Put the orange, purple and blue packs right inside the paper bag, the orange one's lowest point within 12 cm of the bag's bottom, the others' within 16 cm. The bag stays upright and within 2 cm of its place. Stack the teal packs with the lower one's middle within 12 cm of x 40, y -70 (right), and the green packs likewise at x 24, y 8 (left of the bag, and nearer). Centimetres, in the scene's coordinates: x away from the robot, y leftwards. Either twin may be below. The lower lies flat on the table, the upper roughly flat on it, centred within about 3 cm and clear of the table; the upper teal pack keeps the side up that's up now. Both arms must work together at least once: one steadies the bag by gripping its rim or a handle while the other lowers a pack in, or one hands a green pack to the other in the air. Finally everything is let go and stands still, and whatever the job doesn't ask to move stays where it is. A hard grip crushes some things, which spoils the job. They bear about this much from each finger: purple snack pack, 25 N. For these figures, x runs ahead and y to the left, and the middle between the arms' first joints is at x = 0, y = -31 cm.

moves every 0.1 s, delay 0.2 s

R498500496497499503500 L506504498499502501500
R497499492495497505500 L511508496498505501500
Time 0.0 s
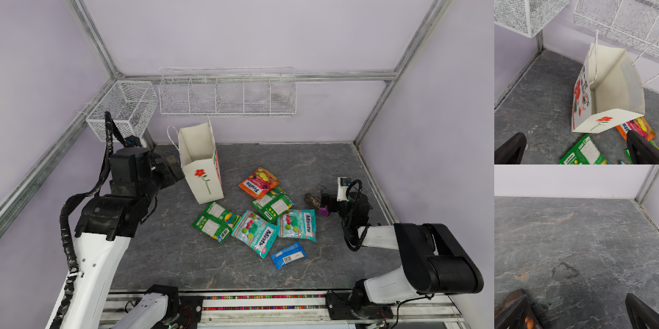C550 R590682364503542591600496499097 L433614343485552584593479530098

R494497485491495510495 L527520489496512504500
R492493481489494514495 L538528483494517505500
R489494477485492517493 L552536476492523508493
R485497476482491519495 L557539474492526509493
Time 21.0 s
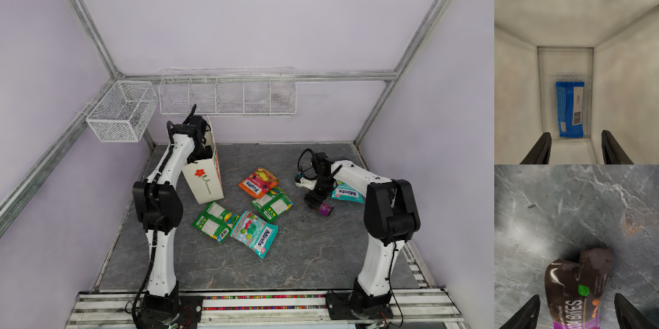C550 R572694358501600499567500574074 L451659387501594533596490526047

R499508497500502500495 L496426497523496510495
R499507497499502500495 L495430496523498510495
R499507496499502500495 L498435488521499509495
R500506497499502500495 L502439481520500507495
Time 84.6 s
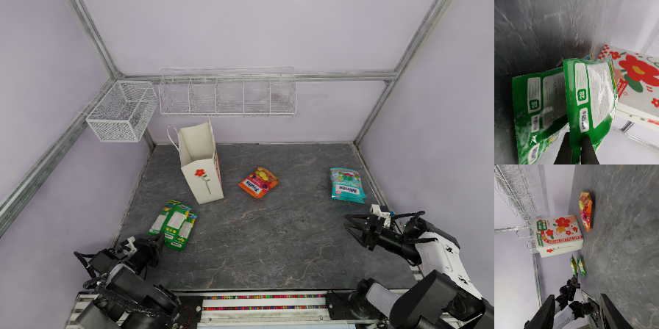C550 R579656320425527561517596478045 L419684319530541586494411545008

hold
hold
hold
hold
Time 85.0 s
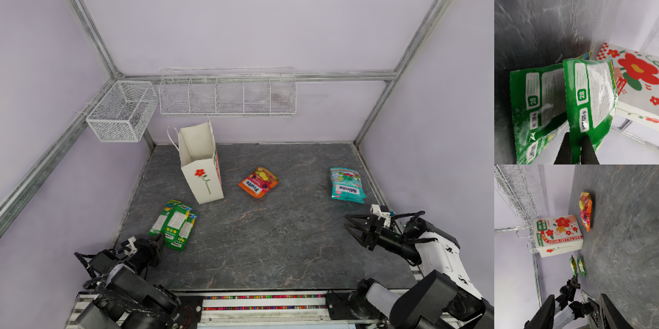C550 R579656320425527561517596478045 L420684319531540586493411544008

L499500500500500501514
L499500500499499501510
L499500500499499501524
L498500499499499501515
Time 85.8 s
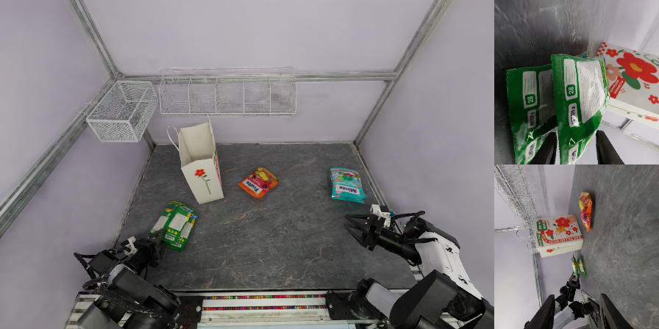C550 R579656320425527561517596478045 L420683319531540586493410544040

L493497485
L495495482
L499488482500503501500
L504482484500504501500
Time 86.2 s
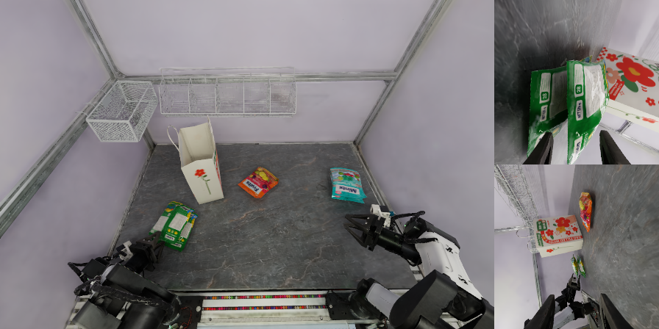C550 R579656320425527561517596478045 L416683314527541587492411544045

L510472489499506500500
L515466493497506499500
L527465502491508500500
L537468509486510500500
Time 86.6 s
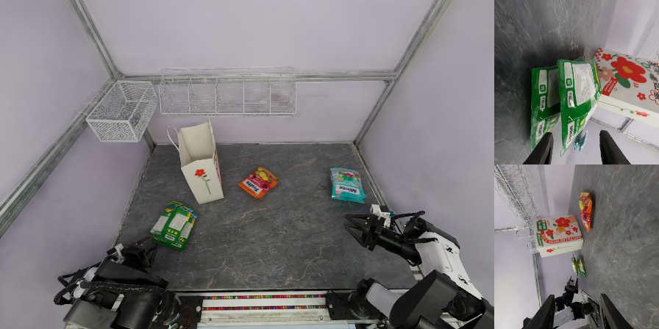C550 R579656320425527561517596478045 L414677311528541587496410544045

L546479516482510498500
L543489517480505496500
L538500520482498497500
L532504524486493500500
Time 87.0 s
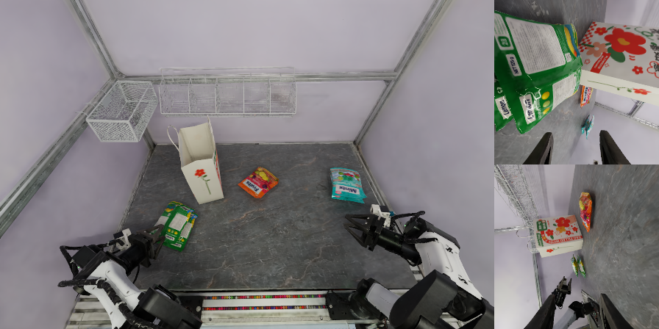C550 R579656320425527561517596478045 L430665316542548577510413549045

L528509528491489501500
L525511532494486502500
L524511538498483503500
L525506543504482505500
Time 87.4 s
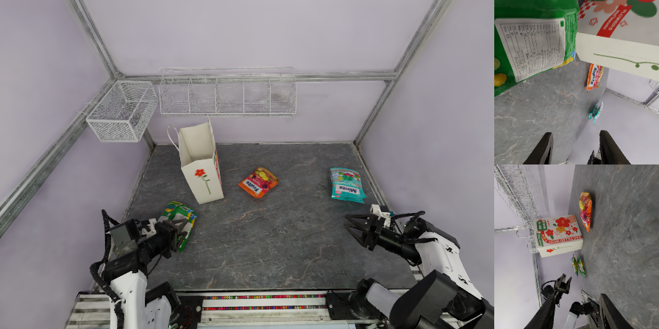C550 R579656320425527561517596478045 L448667320549557566515420558045

L527503548508481505500
L527502551511480504500
L529499553514480503500
L532495554518480502500
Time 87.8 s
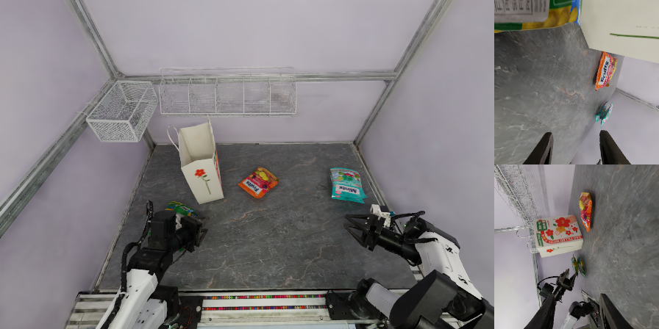C550 R579656320425527561517596478045 L462673325546562563519423561045

L540491557521482501500
L547488559523483500500
L554480563525484498500
L559473567527484496500
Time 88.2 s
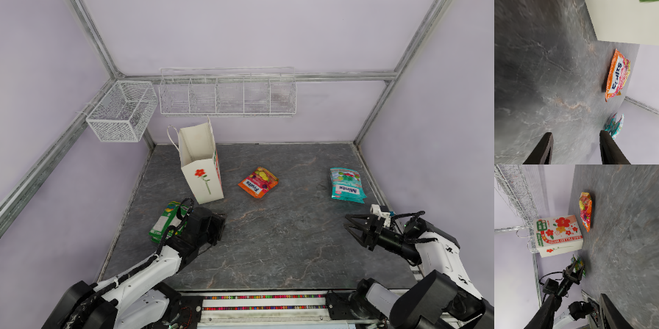C550 R579656320425527561517596478045 L477684333538566565524425562045

L552475564526485494500
L543483558523486494500
L525493548518488495500
L515499541514490495500
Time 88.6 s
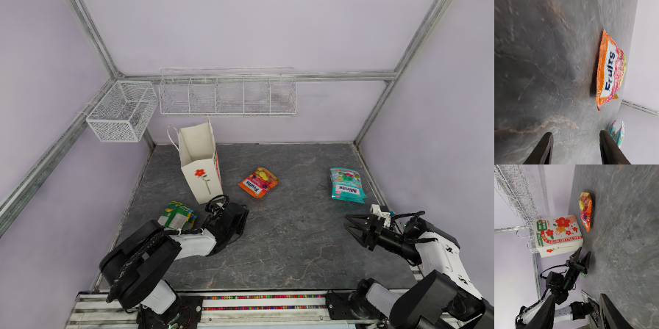C550 R579656320425527561517596478045 L498689349533556575524417551045

L507496532512491495500
L504496525510493496500
L498496517507493498500
L495496512506493499500
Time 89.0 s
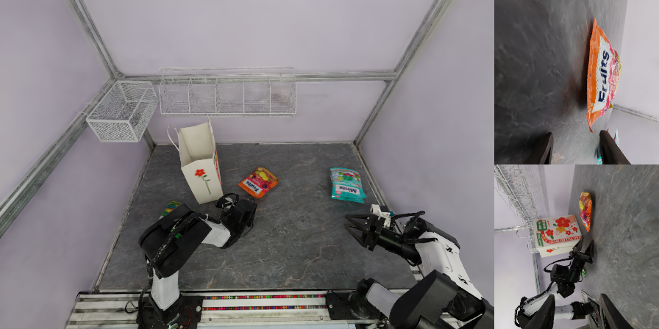C550 R579656320425527561517596478045 L504692358533549581519413545045

L493497510504494501500
L493497509504494501500
L493497509504494501500
L493497509504494501500
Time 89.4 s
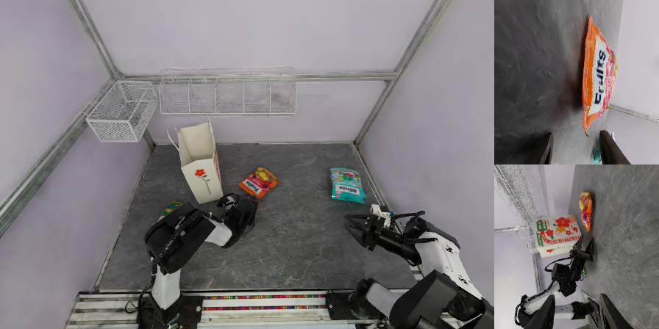C550 R579656320425527561517596478045 L504692359533548581518412544045

L494497508504494501500
L494497506503495501500
L496497504502497501500
L498497502
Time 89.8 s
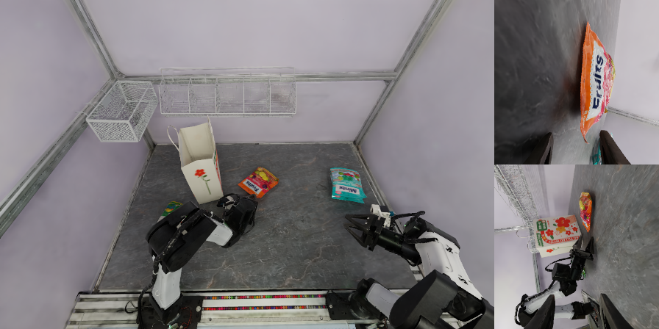C550 R579656320425527561517596478045 L503692360530546584517411543045

L500497501
L502498500
L502498500
L503498500
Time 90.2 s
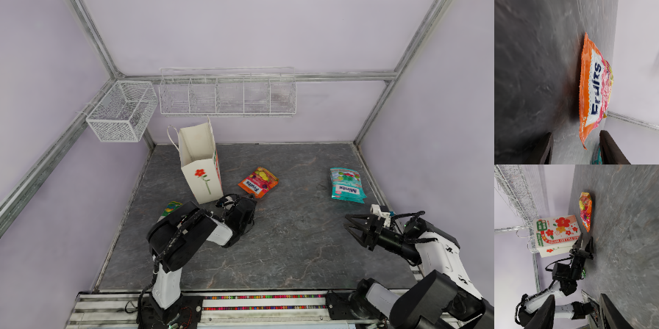C550 R579656320425527561517596478045 L502692361528545585517411542045

L503498500
L502498500
L502499500
L502499499
L502499499
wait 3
L504500506
L506501513
L509503522
L508509526499500500500
L505511523
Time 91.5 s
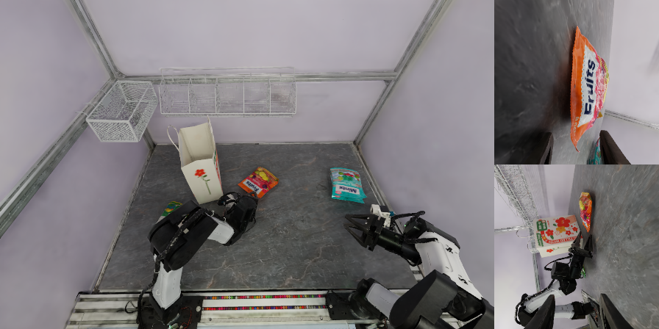C550 R579656320425527561517596478045 L505690364529543585515410541045

L503511518497500502500
L501503510497500502490
L499496505497500502489
L498493503498500502485
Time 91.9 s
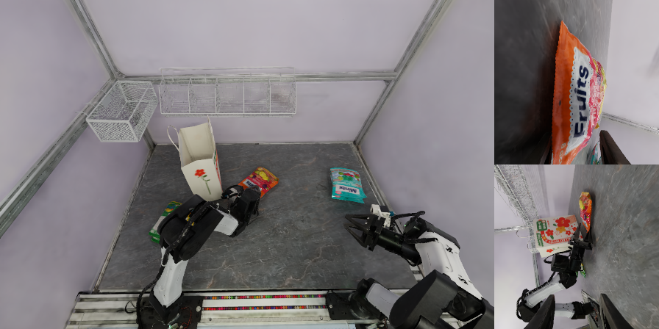C550 R579656320425527561517596478045 L508691372530543585514410540042

L497489503498500501491
L498485504499499500486
L498481504500499500490
L498480504501499499486
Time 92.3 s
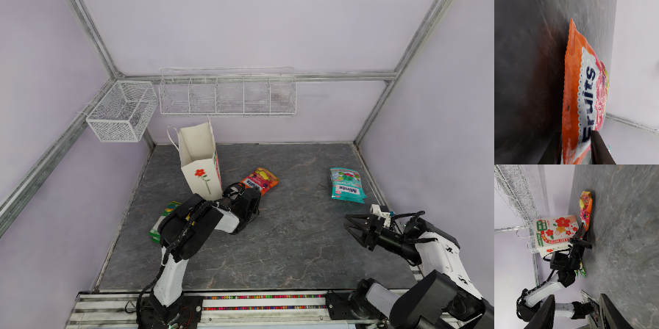C550 R579656320425527561517596478045 L508692372529546584516411543025

L498481504502499499491
L498482504502499498485
L498484503502499498488
L497483502502499499490
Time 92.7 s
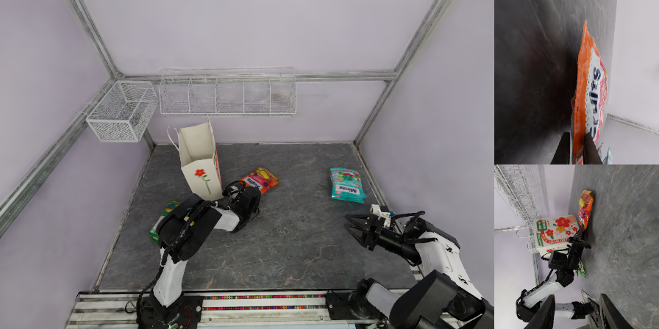C550 R579656320425527561517596478045 L508691372529547583517412544011

L497481501502499499490
L497474500502499499490
L497468499502499498491
L497458497503499498491
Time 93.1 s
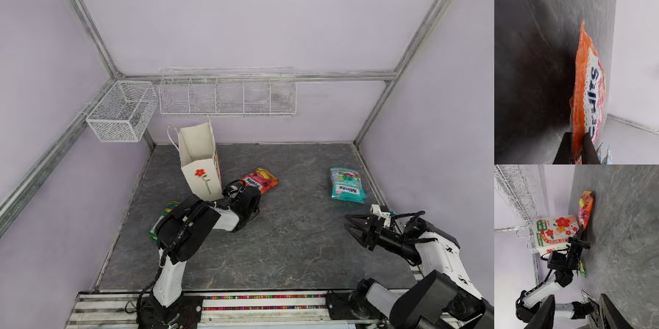C550 R579656320425527561517596478045 L507690372528548583518412545009

L497451496504499497491
L498455497504499497491
L499464498503499498491
L500477499502499498491
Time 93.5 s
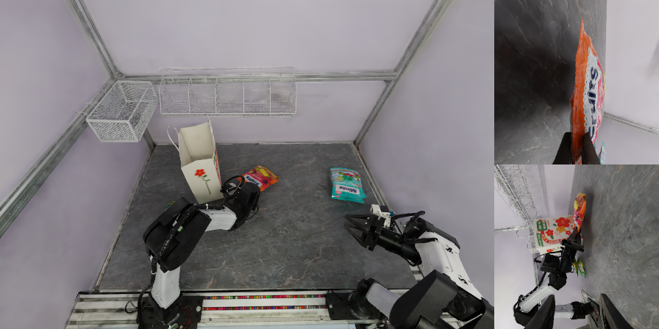C550 R579656320425527561517596478045 L506681371529548583518412544009

L501484500
L501484501503499498491
L502482502504499497491
L503480503505499496491
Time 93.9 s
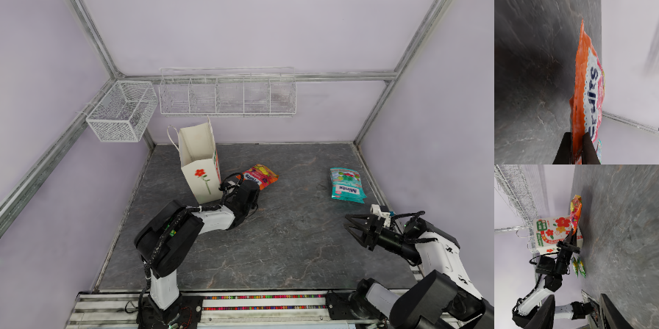C550 R579656320425527561517596478045 L506679370528549582519413546009

L502481503504499497491
L501484503504499497491
L501489503503499498491
L500496502
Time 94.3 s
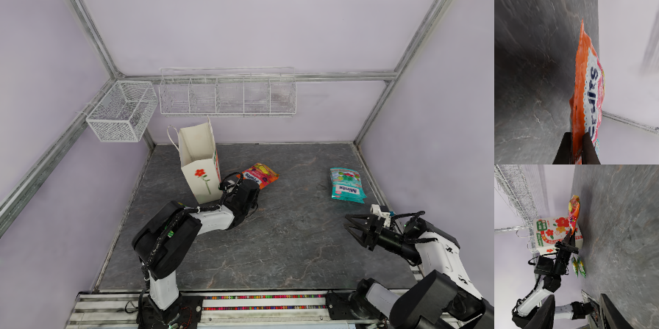C550 R579656320425527561517596478045 L506675370529547583517412544009

hold
hold
hold
hold
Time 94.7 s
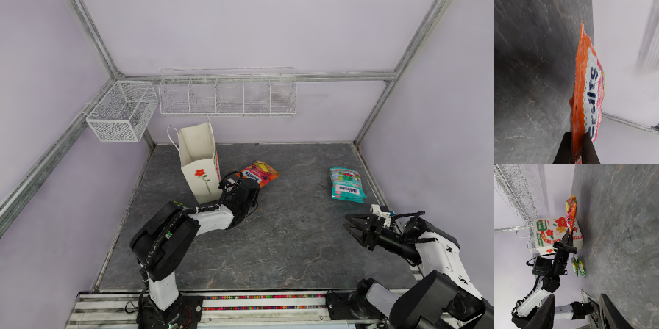C550 R579656320425527561517596478045 L506674370528546584517411543009

hold
hold
L500502500
L500502500
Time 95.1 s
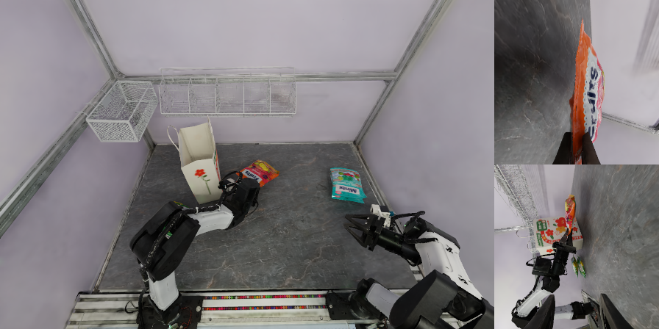C550 R579656320425527561517596478045 L506673371529545585516411542009

L500503500
L499497497500500502491
L497492495501500505491
L491476489502501511491
L486461483504502518491
L480442475506503525491
L476433472508503531491
